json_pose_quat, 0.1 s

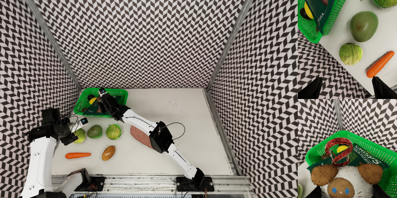R 438 244 203, 70 59 -41, 62 -78 -8, 57. L 228 380 207, 46 15 -88, -73 -49 -47, 83. Camera -110 -61 890, 64 1 -77, 0 -100 -1
{"right": {"position": [0.438, 0.244, 0.203], "rotation": [0.209, -0.800, -0.255, -0.502], "gripper": 0.057}, "left": {"position": [0.228, 0.380, 0.207], "rotation": [0.184, -0.847, 0.469, -0.170], "gripper": 0.083}}

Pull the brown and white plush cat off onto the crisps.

{"right": {"position": [0.441, 0.255, 0.171], "rotation": [0.198, -0.809, -0.261, -0.488], "gripper": 0.051}, "left": {"position": [0.228, 0.380, 0.206], "rotation": [0.183, -0.847, 0.469, -0.169], "gripper": 0.084}}
